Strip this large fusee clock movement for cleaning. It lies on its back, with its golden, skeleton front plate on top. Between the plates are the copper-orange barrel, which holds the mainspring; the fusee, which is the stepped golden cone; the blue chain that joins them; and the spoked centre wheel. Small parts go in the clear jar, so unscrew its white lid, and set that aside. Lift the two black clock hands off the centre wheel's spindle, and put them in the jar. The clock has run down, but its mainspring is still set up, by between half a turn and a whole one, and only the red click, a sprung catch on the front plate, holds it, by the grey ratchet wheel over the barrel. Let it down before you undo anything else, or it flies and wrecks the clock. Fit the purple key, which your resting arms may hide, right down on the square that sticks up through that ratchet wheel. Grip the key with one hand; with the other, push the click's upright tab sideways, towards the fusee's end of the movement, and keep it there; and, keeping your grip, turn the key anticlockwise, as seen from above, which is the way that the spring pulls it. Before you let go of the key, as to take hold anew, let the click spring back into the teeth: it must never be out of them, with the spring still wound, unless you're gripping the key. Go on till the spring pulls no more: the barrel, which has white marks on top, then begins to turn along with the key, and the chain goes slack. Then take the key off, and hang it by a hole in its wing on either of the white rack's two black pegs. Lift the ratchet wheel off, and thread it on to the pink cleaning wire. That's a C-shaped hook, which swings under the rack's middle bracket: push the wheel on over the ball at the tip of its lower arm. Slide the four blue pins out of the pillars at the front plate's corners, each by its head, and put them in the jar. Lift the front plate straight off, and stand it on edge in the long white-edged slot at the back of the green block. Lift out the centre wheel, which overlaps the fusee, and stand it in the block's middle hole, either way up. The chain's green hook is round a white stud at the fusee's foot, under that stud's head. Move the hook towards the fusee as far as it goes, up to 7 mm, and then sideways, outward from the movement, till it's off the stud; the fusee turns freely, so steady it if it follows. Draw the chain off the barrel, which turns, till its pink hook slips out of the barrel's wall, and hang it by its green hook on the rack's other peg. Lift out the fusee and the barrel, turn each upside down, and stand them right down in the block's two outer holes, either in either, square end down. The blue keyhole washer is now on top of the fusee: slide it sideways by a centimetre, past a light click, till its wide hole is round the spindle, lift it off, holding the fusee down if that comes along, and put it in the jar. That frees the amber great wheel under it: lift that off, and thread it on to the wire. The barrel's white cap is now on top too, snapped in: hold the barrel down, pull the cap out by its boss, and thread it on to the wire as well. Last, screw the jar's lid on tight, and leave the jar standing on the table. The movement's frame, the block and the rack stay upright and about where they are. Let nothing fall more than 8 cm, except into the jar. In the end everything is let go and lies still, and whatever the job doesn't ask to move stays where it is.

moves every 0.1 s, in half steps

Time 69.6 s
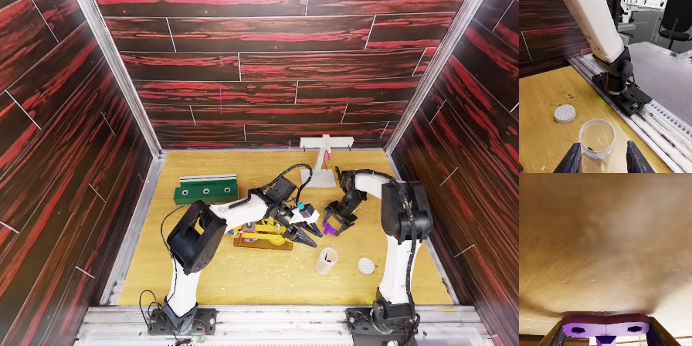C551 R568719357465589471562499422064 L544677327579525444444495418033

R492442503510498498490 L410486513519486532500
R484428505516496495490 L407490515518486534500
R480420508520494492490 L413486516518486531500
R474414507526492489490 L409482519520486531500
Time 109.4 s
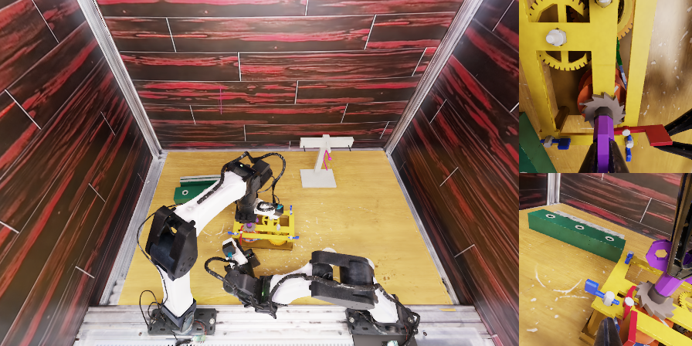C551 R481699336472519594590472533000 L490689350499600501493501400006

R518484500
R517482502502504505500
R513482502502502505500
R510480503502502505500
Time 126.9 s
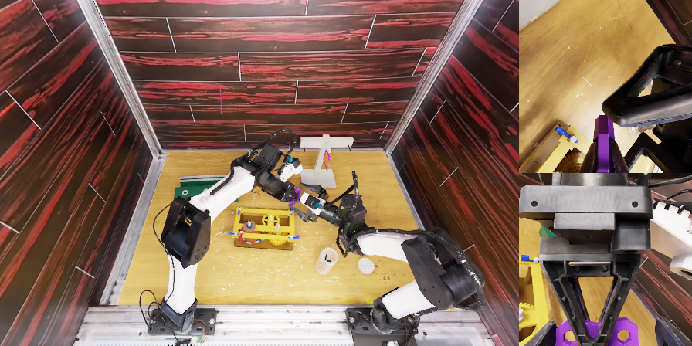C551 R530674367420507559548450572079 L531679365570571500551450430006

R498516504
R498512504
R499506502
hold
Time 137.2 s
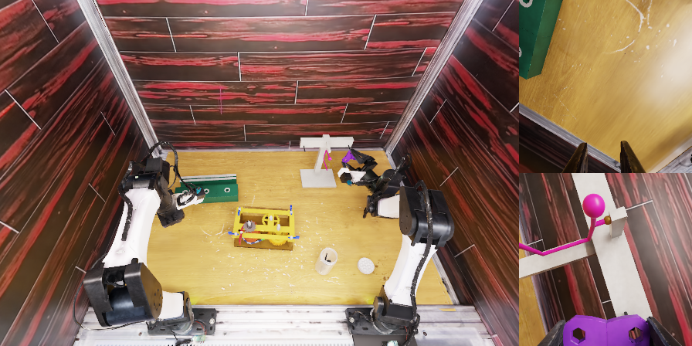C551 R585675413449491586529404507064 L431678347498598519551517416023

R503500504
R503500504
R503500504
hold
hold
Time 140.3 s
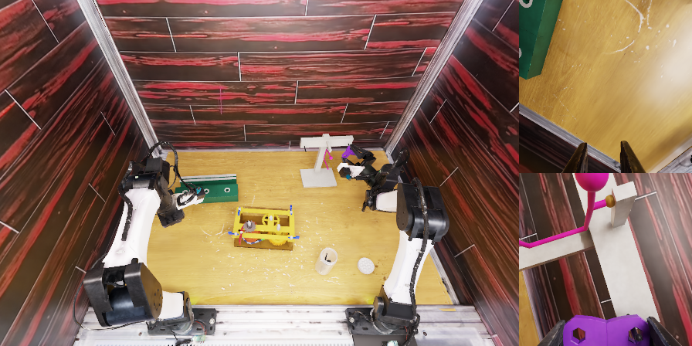C551 R587675419450491586528404506064 L431678347499598519551517416023

R496502500
R496500500
hold
hold
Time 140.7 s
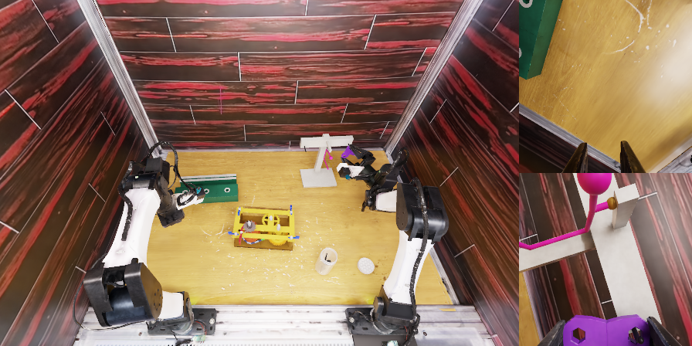C551 R586675419450491586528404506064 L431678347499598519551517416023

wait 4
R499500502
R500500504
R499500506
R499502506
R499502506
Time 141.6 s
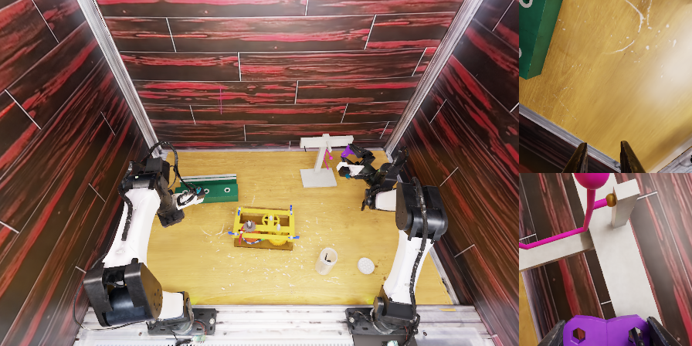C551 R586675420450491586528404506064 L431678347499598519551517416023

R498502504500500500525
R499502502500500500525
R498500499500500500523
hold
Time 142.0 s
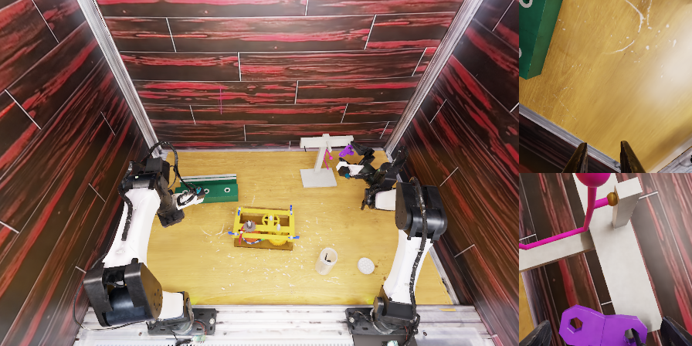C551 R586675421450491586528404506088 L431678347499598519551517416023

hold
hold
hold
hold
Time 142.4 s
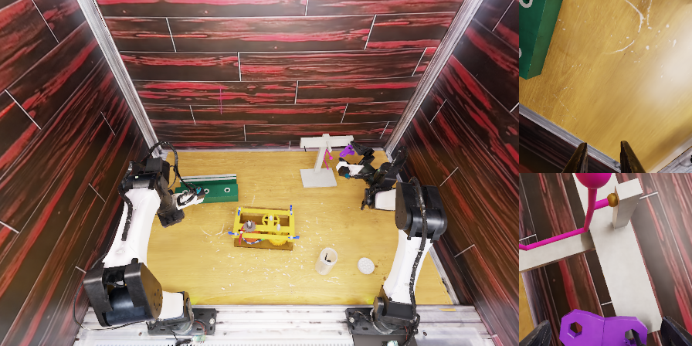C551 R586675421450491586528404506088 L431678347499598519551517416023

R506502496
R509502491
R517504480
R524506465
R526506450
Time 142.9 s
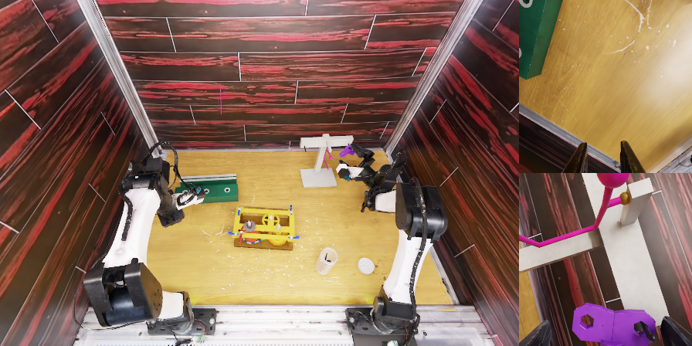C551 R587679419450493586528405508088 L431678347499598519551517416023

R533494440500500500500
R515474431500500500500
R494456423497500501500
R467446420492504503500
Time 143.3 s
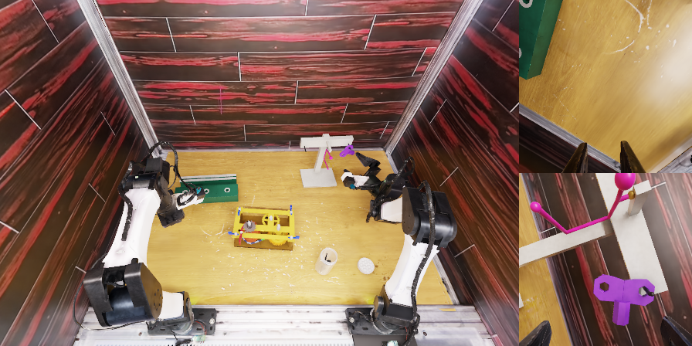C551 R590680409453497588530405513088 L431678347499598519551517416023

R454454423481508506500
R452470440478508507500
R451484446471512508500
R456498446463518510500
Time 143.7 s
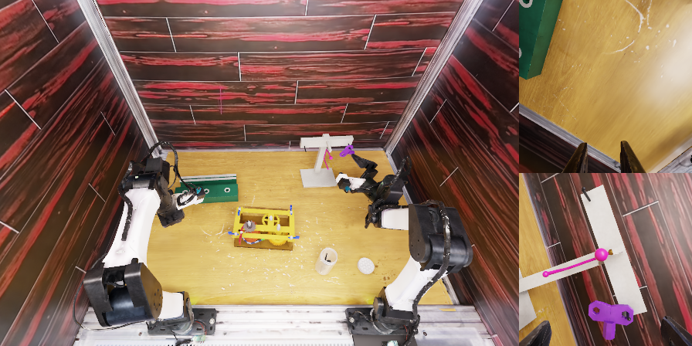C551 R580673399455503589531407519088 L431678347499598519551517416023

R457504444461518511500
R452500444460520513491
R454504445458522512491
R458516447456522511494
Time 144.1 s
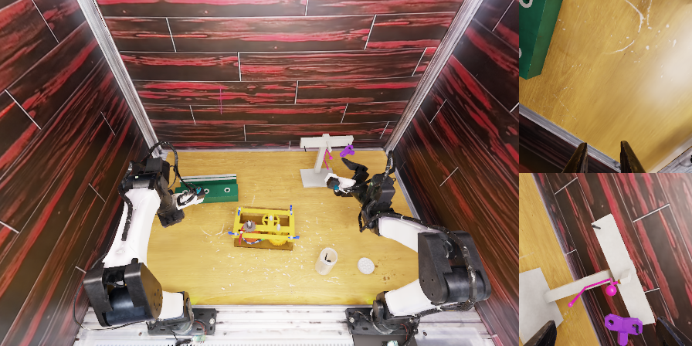C551 R568668391459515590536412531079 L431678347499598519551517416023

R458518445453522512489
R459518448453524512490
R461508453457524509495
R456494455461524511490
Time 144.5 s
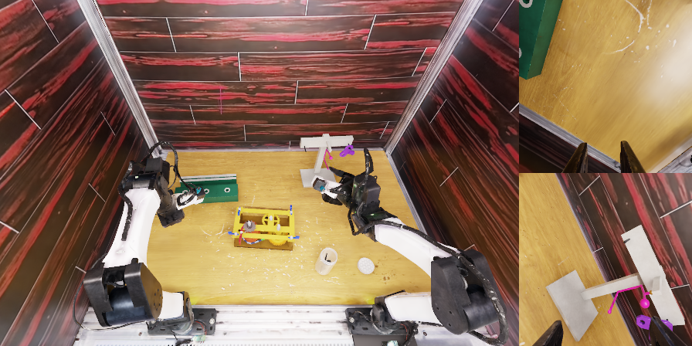C551 R557670383464533587542422546067 L431678347499598519551517416023

R456490455461526511490
R459494457463526510494
R457496456463526510489
R457498453462528512490
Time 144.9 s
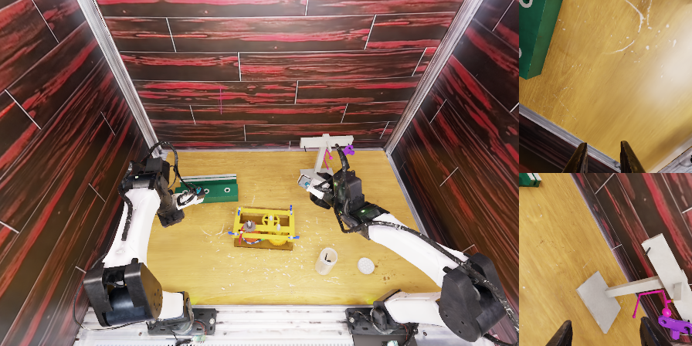C551 R546668376469546583548432556052 L431678347499598519551517416023

R458500458465526511495
R455510461461526509490
R455520461457526509490
R457520462460524509494
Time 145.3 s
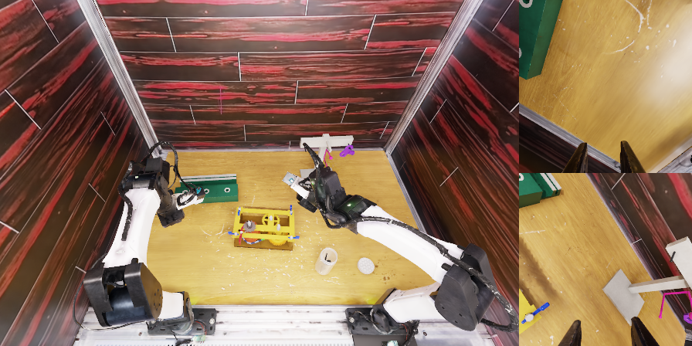C551 R534668371473559576555444562040 L431678347499598519551517416023

R452518457461524509494
R450520457461526509494
R450520461462524508500
R450524461462524508500
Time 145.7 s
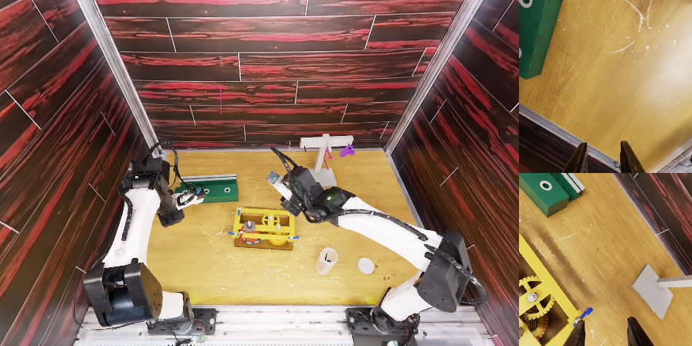C551 R522670365476570567562458567034 L431678347499598519551517416023

R451528459462524508500
R451528459462524508500
R447534459462522508500
R445536458461522509500
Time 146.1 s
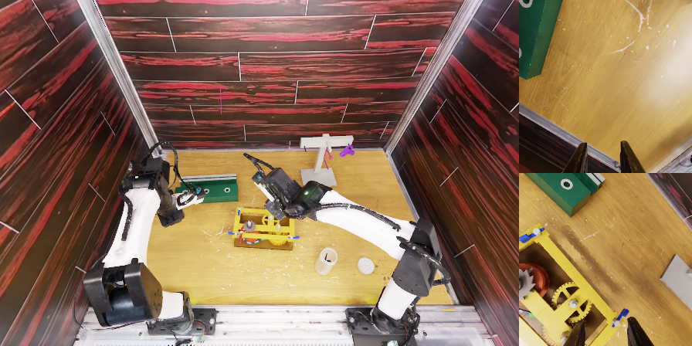C551 R512674361479580557569470566034 L431678347499598519551517416023

R443540457461520509500
R441544454460518509500
R442544455461518509500
R448542457462516508500
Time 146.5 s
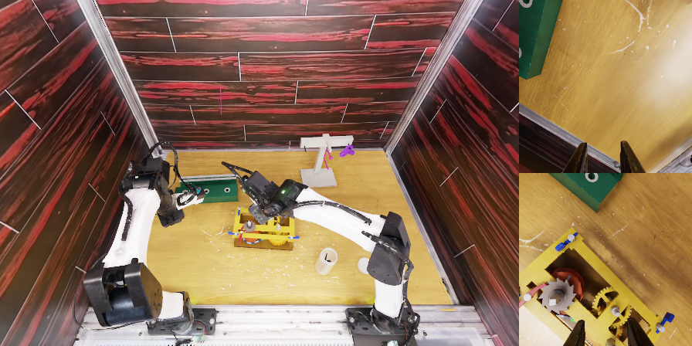C551 R500680356480587545575483565034 L431678347499598519551517416023

R465534464470514507500
R473528468474512507500
R479524471477510506500
R477520475479508505500
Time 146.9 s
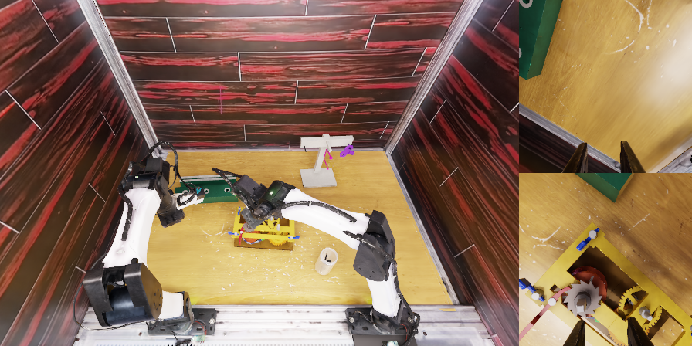C551 R495685353480591537578492562034 L431678347499598519551517416023

R478518477482506504500
R484518478483506503500
R488514480486504502500
R492510485487504503500
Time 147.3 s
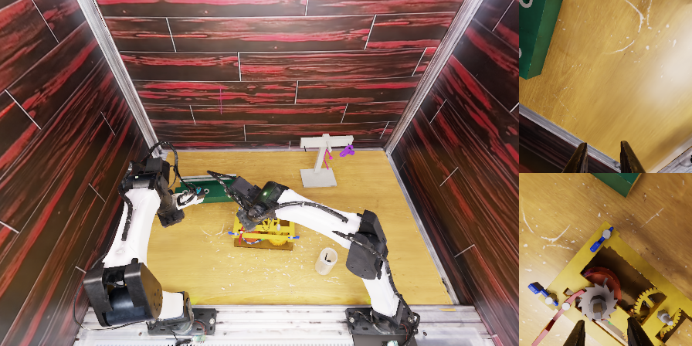C551 R492687351480592533580496560034 L431678347499598519551517416023

R492510485488504501500
R489510486488504501500
R488512485488502501500
R494512486488502501500
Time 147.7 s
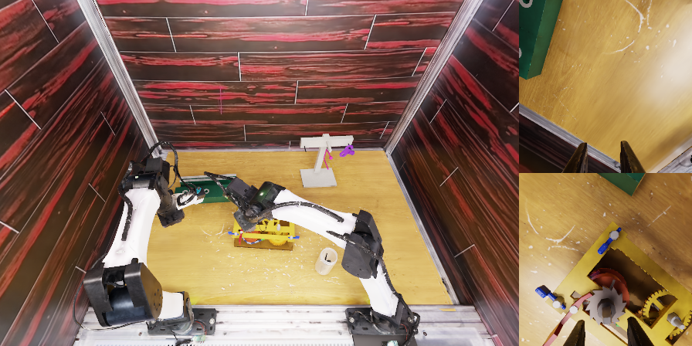C551 R490688351480593531581498559034 L431678347499598519551517416023

R500508487491502500500
R501504489493502501500
R503502490493500501500
R502502492493500501500
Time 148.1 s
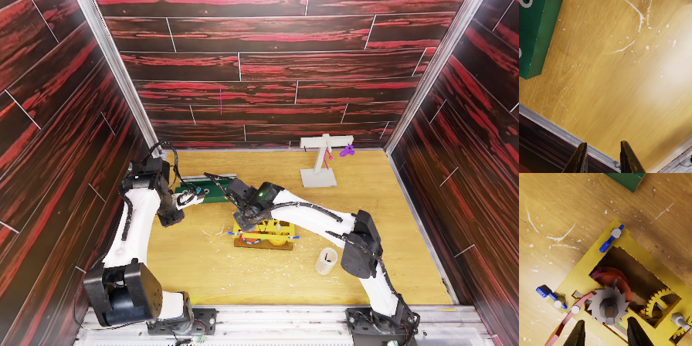C551 R490689350480593530581499559034 L431678347499598519551517416023

R502502492493500501500
R502500492
R502500496
hold
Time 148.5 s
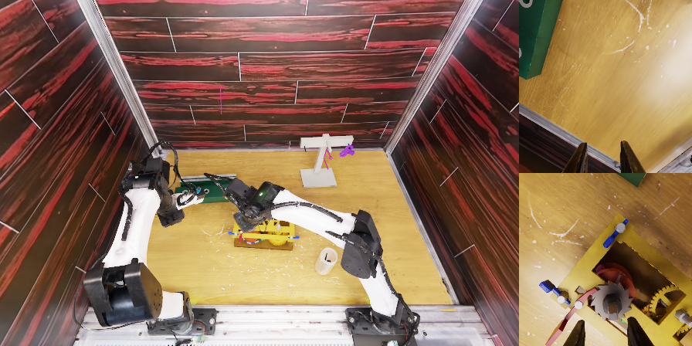C551 R490689349479594527581501559034 L431678347499598519551517416023

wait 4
R503504504503498499500
R504508506501496498500
R505520507503488499500
R507530508503480499500
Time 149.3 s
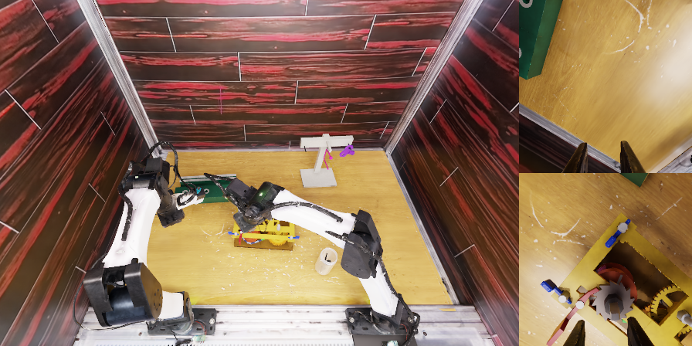C551 R490690348479594526580501561034 L431678347499598519551517416023

R510536507501476498500
R508524511504478502500
R501508512504480505500
R498504508505482507500
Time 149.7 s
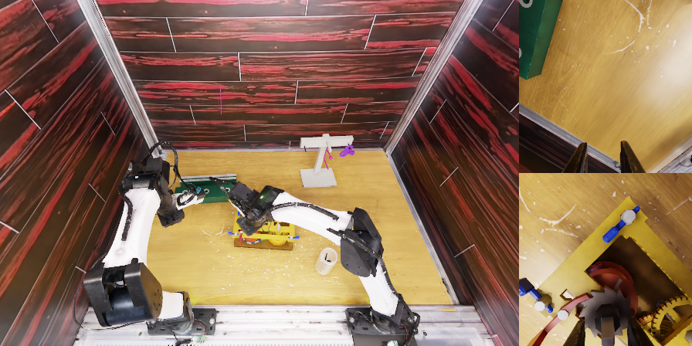C551 R491697349479595523574500567034 L431678347499598519551517416023

R499498506505484507500
R502502505506486505500
R502494505506490505500
R502494505504492505500
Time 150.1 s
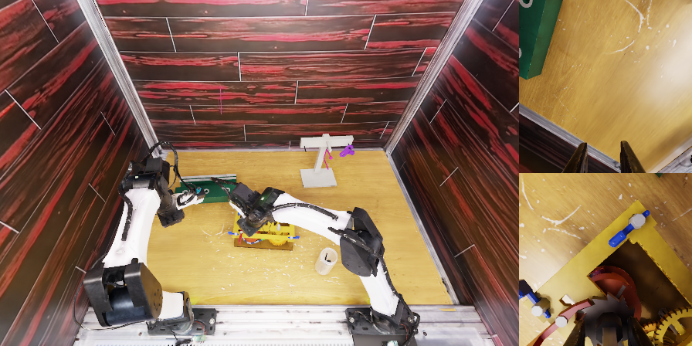C551 R491699349477595523571500571034 L431678347499598519551517416023

R504496505503494504500
R504496505503496504500
R504496505
R505496503
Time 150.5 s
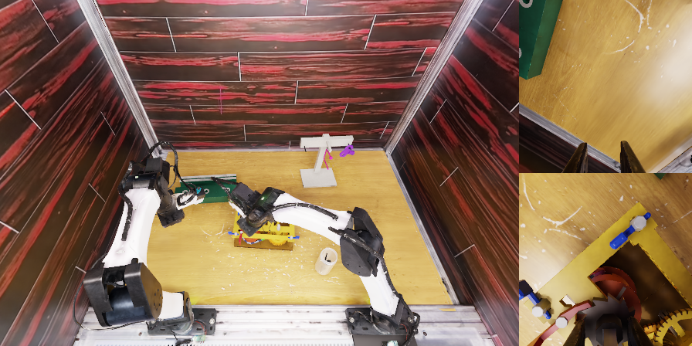C551 R490699350476594523570501571034 L431678347499598519551517416023

R507496504
R507496504
R507496504
R506496501
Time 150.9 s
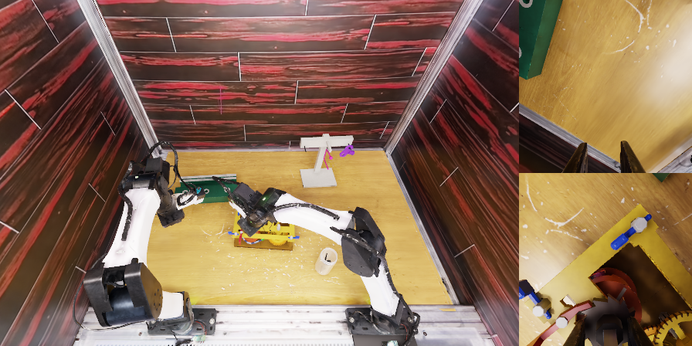C551 R490699350474594523569501572034 L431678347499598519551517416023

R506496501
R506496501
R506496501
R506496501
R506496501
R504496500
R504496500
R504496500
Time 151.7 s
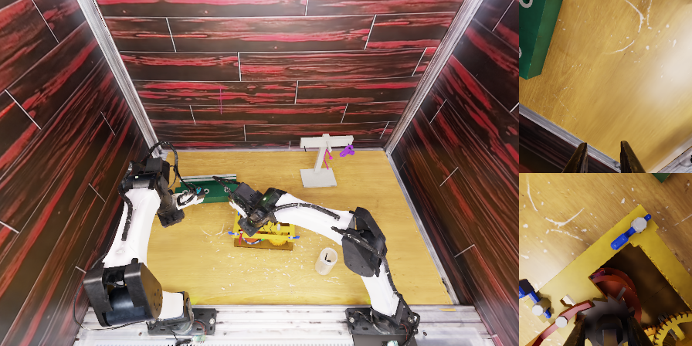C551 R491699350474594523569501572034 L431678347499598519551517416023

R504496500
hold
hold
R494498499
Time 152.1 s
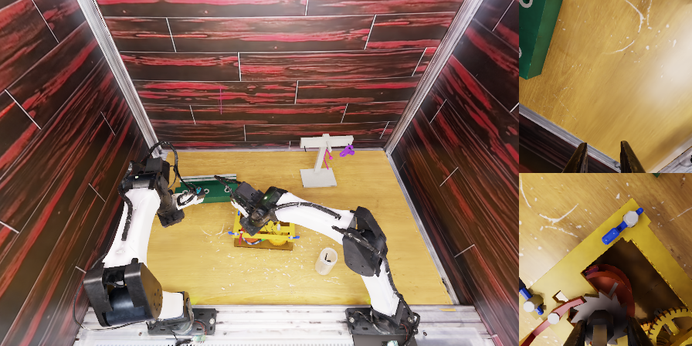C551 R492699350476594523570501572034 L431678347499598519551517416023

R492496498
R492496498
R490496497
R490496497
R490496497
R490496497
R490496497
R490496497
R490496497501498503466
R490498497501498503466
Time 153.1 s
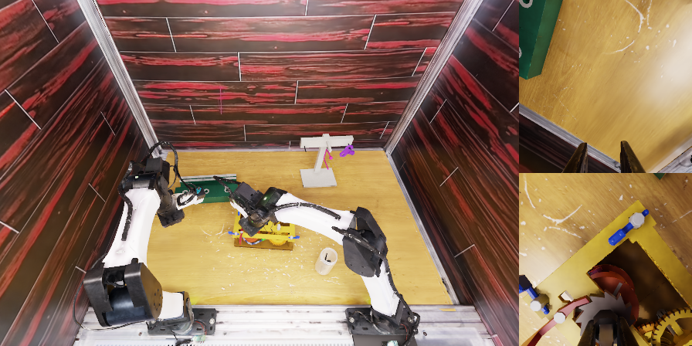C551 R491698350475594523569501572018 L431678347499598519551517416023

R496498500502500501483
R496500503500500500483
R496500503500500500483
R496496503
R496494503
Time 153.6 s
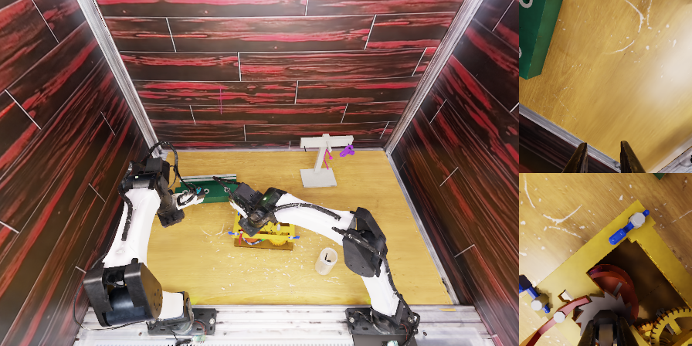C551 R491698349476594523569500572018 L431678347499598519551517416023

R496488503
R496482503
R498470504
R499462502
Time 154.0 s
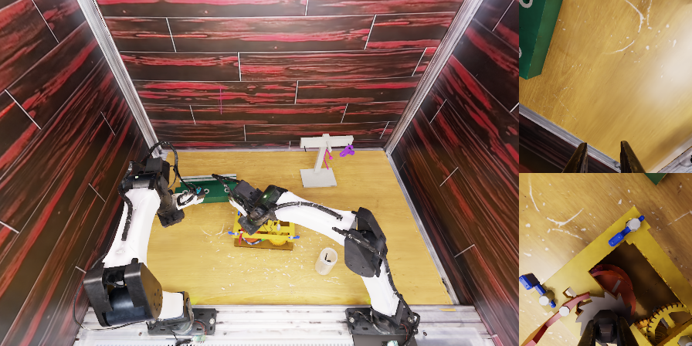C551 R491695350475594523569500572018 L431678347499598519551517416023

R500456500
R502452501
R508450506504500502490
R517452511506502501490
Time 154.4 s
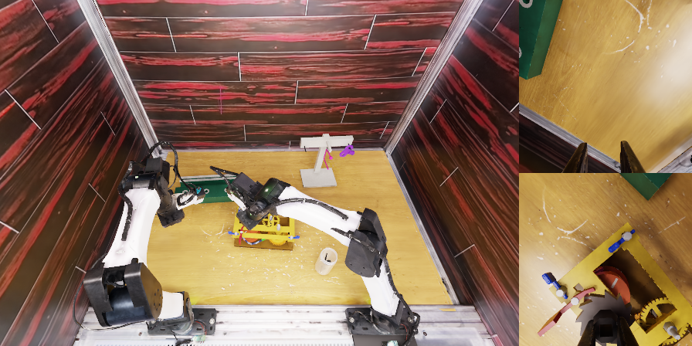C551 R490687350473593525569500572018 L431678347499598519551517416023

R545458518515500497490
R562454527524500497490
R580456541535500498490
R585462553541500499490
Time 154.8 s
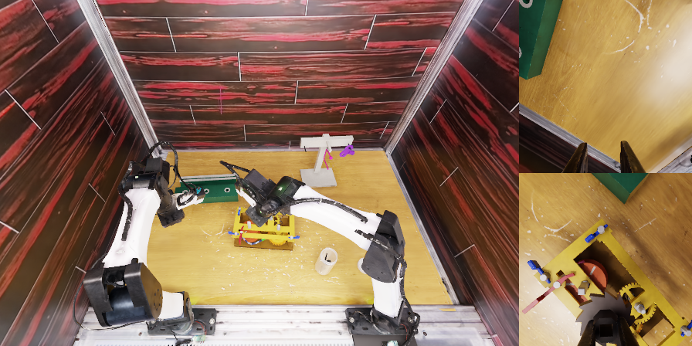C551 R500680353474590535570493571018 L431678347499598519551517416023

R566474552537498499490
R559480555538498499490
R559480560543496500490
R555486551538496499490
